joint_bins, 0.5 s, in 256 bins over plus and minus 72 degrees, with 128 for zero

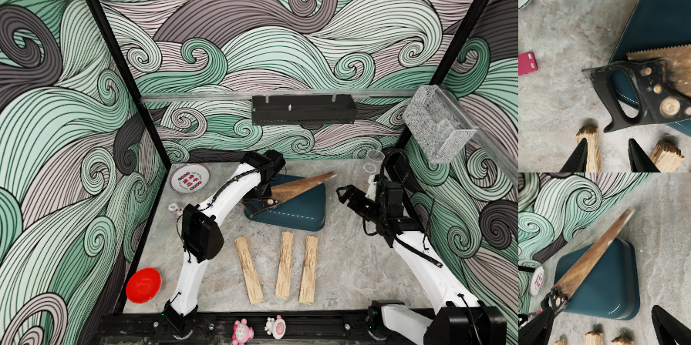R joints 1 66 48 -17 -15 37, 353 -252 211, 80 27 -54, -16 -77 -62, 93. L joints -36 126 129 -89 -19 -48, 382 87 174, 25 21 -94, 22 -96 -16, 39. Camera -141 35 897, 67 3 -74, 1 -100 -3

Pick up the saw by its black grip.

128 128 128 128 128 128 255 128 128 128 128 128 226 107
